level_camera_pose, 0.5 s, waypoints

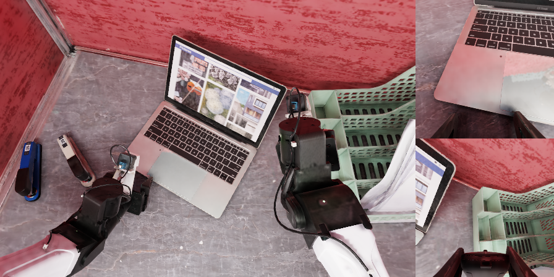R 207 560 240, 37 60 71, 88 -47 -6, 53. L -185 740 205, 23 63 74, 95 2 -32, 66. Camera 761, -1 92 39, 100 1 0
R552640310537560571588453494053 L454685301523563574595502468066

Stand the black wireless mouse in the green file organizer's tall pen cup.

R563631329549538578587474458042 L455679305525555580595501469066
